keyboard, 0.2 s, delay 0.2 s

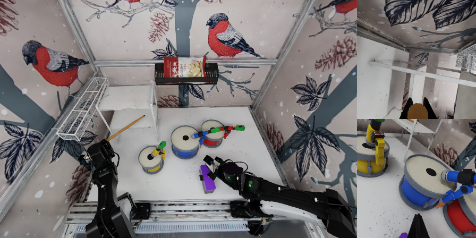R 129 708 324, -61 35 71, 63 -32 70, 0. L -405 672 413, -43 31 85, -14 -95 28, 13. Camera 879, 0 76 65, 100 0 0

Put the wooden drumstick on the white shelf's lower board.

L> d4 f6 w15 i1 q2 j1 x13
